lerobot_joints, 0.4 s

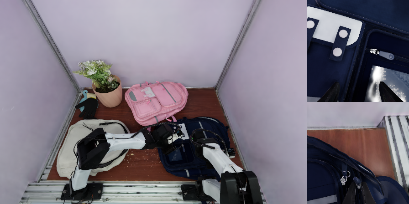R joints 6 67 29 -57 45 96, 140 -410 67, 0 -71 -71, -100 0 0, 7. L joints -63 119 81 -14 2 3, 236 -165 62, 24 -57 -79, -92 -40 1, 57. Camera -120 -71 876, 64 2 -77, 1 -100 -1
{"right_j1.pos": 5.7, "right_j2.pos": 66.6, "right_j3.pos": 28.9, "right_j4.pos": -56.8, "right_j5.pos": 45.0, "right_j6.pos": 96.4, "right_grip.pos": 8, "left_j1.pos": -63.0, "left_j2.pos": 119.0, "left_j3.pos": 81.2, "left_j4.pos": -14.1, "left_j5.pos": 2.4, "left_j6.pos": 2.9, "left_grip.pos": 66}

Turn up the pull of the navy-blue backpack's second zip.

{"right_j1.pos": 5.7, "right_j2.pos": 66.6, "right_j3.pos": 28.9, "right_j4.pos": -56.8, "right_j5.pos": 45.0, "right_j6.pos": 96.4, "right_grip.pos": 0, "left_j1.pos": -63.4, "left_j2.pos": 121.6, "left_j3.pos": 77.6, "left_j4.pos": -11.7, "left_j5.pos": 2.3, "left_j6.pos": 3.9, "left_grip.pos": 65}
